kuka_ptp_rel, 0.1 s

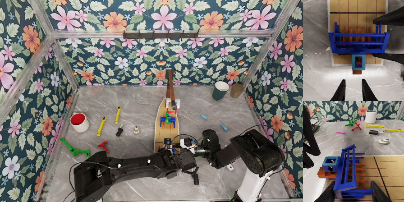R joints 22 106 24 52 -60 -27, 245 -51 59, 7 96 -26, 100 -8 -1, 55. L joints -70 99 69 -49 -22 -65, 175 2 85, 41 -3 -91, -7 -100 0, 27. Camera -107 72 900, 63 -1 -78, -1 -100 0

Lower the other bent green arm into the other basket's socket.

R: GRIP(43.4)
L: PTP_REL {A1 0.84, A2 -2.42, A3 -1.02, A4 -1.75, A5 -0.04, A6 -0.72}
